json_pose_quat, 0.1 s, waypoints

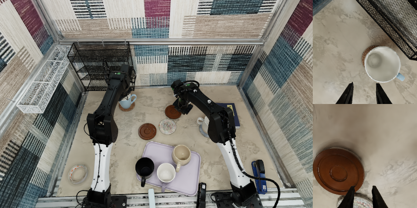R 478 -103 58, 18 -5 -98, -64 -76 -8, 27. L 527 262 166, 37 30 -88, 72 -69 7, 34. Camera -120 60 883, 63 -1 -78, -3 -100 -1
{"right": {"position": [0.478, -0.103, 0.058], "rotation": [0.010, -0.934, 0.345, -0.095], "gripper": 0.027}, "left": {"position": [0.527, 0.262, 0.166], "rotation": [0.065, -0.889, -0.385, -0.238], "gripper": 0.034}}

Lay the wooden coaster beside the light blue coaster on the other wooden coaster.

{"right": {"position": [0.486, -0.101, 0.051], "rotation": [0.018, -0.933, 0.347, -0.098], "gripper": 0.026}, "left": {"position": [0.527, 0.262, 0.167], "rotation": [0.069, -0.890, -0.385, -0.234]}}
